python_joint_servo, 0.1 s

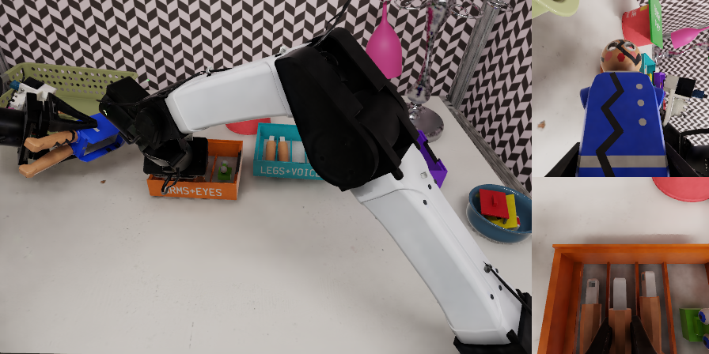R joints 54 138 111 -37 34 50, 400 90 33, 65 -4 -76, -6 -100 0, 16. L joints 15 101 59 -25 63 -11, 378 249 110, 40 -81 -43, -4 -48 88, 60. Camera -157 -24 480, 76 -5 -65, -4 -100 3
right.servo_j([0.945, 2.409, 1.939, -0.650, 0.592, 0.868])
right.gripper.move(0.016)
left.servo_j([0.255, 1.757, 1.030, -0.431, 1.091, -0.197])
left.gripper.move(0.060)

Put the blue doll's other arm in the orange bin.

right.servo_j([0.942, 2.422, 1.945, -0.647, 0.595, 0.864])
right.gripper.move(0.000)
left.gripper.move(0.019)
